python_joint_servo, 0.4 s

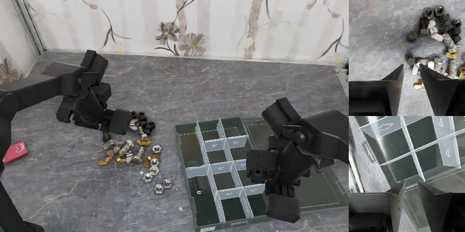R joints 25 77 52 -60 -5 -57, 198 -194 82, 3 12 -99, 99 -13 2, 22. L joints -11 99 69 -46 0 -1, 354 238 68, 23 -4 -97, -18 -98 0, 27. Camera -120 2 701, 64 5 -76, 8 -100 0
right.servo_j([0.439, 1.342, 0.902, -1.050, -0.094, -0.998])
right.gripper.move(0.022)
left.servo_j([-0.191, 1.730, 1.200, -0.800, -0.005, -0.009])
left.gripper.move(0.027)

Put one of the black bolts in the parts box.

right.servo_j([0.038, 1.472, 0.939, -0.825, -0.245, -0.799])
right.gripper.move(0.023)
